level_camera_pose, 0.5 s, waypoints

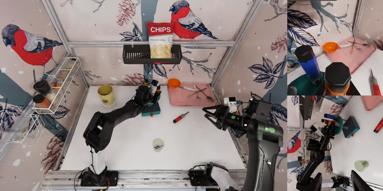R 292 527 342, -65 43 63, 46 88 -13, 46. L 94 659 598, 63 27 73, 75 1 -66, 26. Camera 885, 0 76 65, 100 0 0
R573632335435543563546588487046 L523665399563527573575501434026

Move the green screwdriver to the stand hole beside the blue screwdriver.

R562636343444546569559580494046 L523650399563526573576501434000
